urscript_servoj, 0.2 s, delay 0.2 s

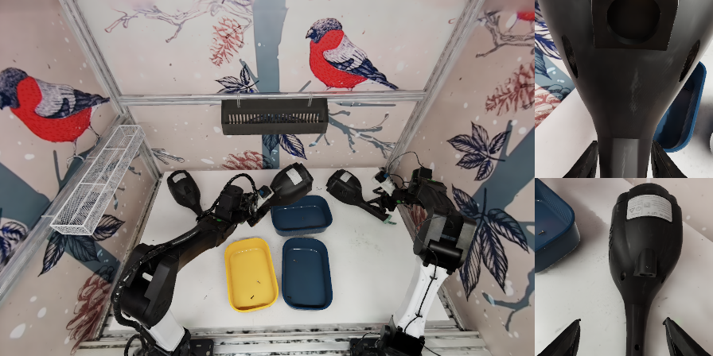R joints -23 129 107 -50 -47 -67, 504 -387 112, 47 59 -66, 78 -62 1, 73. L joints -25 96 60 8 19 27, 422 52 185, 62 -64 -45, -78 -57 -27, 44. Camera -93 43 896, 67 0 -74, -1 -100 0
servoj([-0.3942, 2.2519, 1.8714, -0.8766, -0.8256, -1.1770]) # right
rq_move(51) # right
servoj([-0.4324, 1.6724, 1.0467, 0.1462, 0.3328, 0.4787]) # left
rq_move(131) # left

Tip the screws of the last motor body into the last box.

servoj([-0.4003, 1.7693, 1.1315, 0.1691, 0.1039, 0.1943]) # left
rq_move(255) # left
